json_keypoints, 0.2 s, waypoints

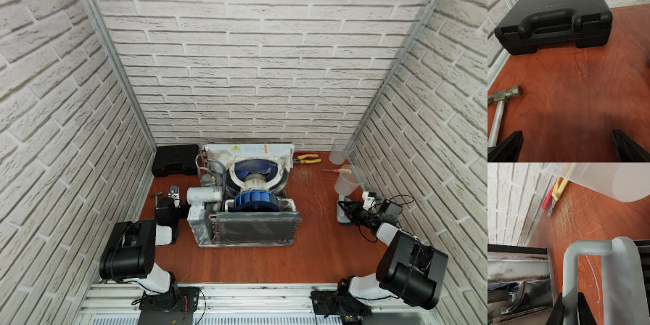R 343 -377 99, 78 41 -47, -21 -54 -82, 9. L 367 360 45, 85 18 -49, 13 -98 -15, 87. Camera -95 53 861, 66 0 -75, 2 -100 2
{"right": {"points": [249.3, -426.3, 155.0, 346.3, -369.3, 110.7, 340.4, -384.6, 87.4]}, "left": {"points": [265.0, 338.0, 104.7, 373.7, 307.3, 37.6, 360.2, 412.6, 53.4]}}

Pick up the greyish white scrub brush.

{"right": {"points": [260.2, -413.0, 142.6, 363.7, -356.4, 118.5, 361.1, -363.0, 99.8]}, "left": {"points": [265.0, 338.0, 104.8, 373.8, 307.3, 37.7, 360.3, 412.6, 53.5]}}
